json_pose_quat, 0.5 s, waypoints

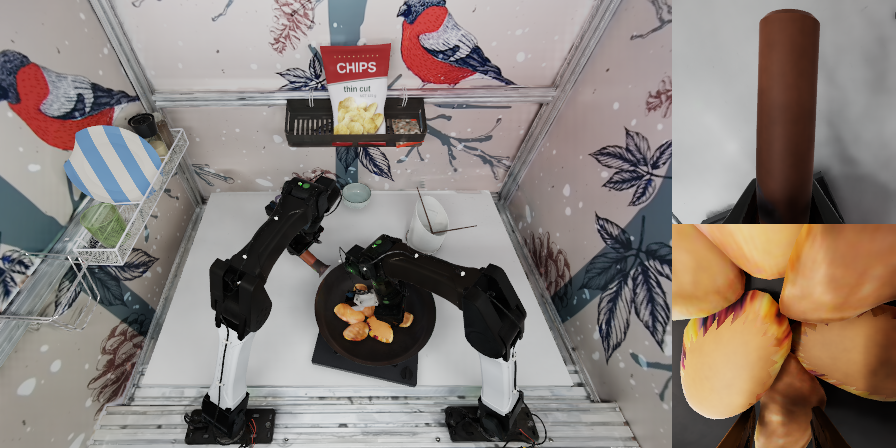R 229 -100 90, -14 -27 -95, 97 -25 -7, 37. L 390 162 182, 19 29 -94, 80 -60 -2, 31. Camera -119 51 884, 64 0 -77, -1 -100 -1
{"right": {"position": [0.229, -0.100, 0.090], "rotation": [0.065, 0.777, 0.610, -0.142], "gripper": 0.037}, "left": {"position": [0.390, 0.162, 0.182], "rotation": [0.088, -0.882, -0.438, -0.152], "gripper": 0.031}}

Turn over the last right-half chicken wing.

{"right": {"position": [0.222, -0.098, 0.090], "rotation": [0.131, 0.758, 0.633, -0.086], "gripper": 0.040}, "left": {"gripper": 0.025}}
